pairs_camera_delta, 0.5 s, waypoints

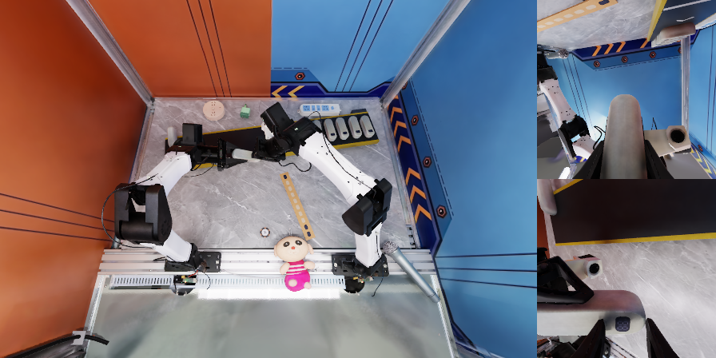R -33 -81 750, -53 19 83, 85 10 52, 36. L -87 -81 752, 98 2 18, -2 -98 21, 34. Camera 853, 0 -36 -93

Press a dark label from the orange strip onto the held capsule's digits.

R: position x=+12 y=-4 z=-24 rotation rx=+5.6 ry=-2.8 rz=-6.3 grip=+1 | L: position x=+0 y=+0 z=+0 rotation rx=-0.1 ry=+0.0 rz=+0.0 grip=-19
